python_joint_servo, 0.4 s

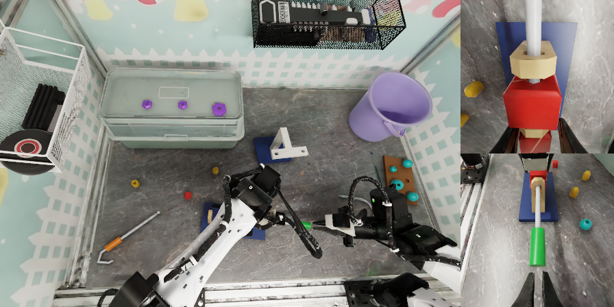R joints 17 64 26 -20 -48 -51, 186 -120 90, 12 81 -57, 99 -14 0, 7. L joints -43 95 70 -66 0 56, 214 111 87, 0 0 -100, -99 13 0, 37. Camera 127 179 750, 40 -8 -91, -4 -100 7
right.servo_j([0.290, 1.122, 0.449, -0.350, -0.845, -0.883])
right.gripper.move(0.007)
left.servo_j([-0.746, 1.652, 1.222, -1.144, 0.001, 0.976])
left.gripper.move(0.037)

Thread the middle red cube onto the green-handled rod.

right.servo_j([0.290, 1.122, 0.449, -0.349, -0.845, -0.883])
right.gripper.move(0.006)
left.servo_j([-0.746, 1.652, 1.222, -1.134, 0.001, 0.972])
left.gripper.move(0.038)
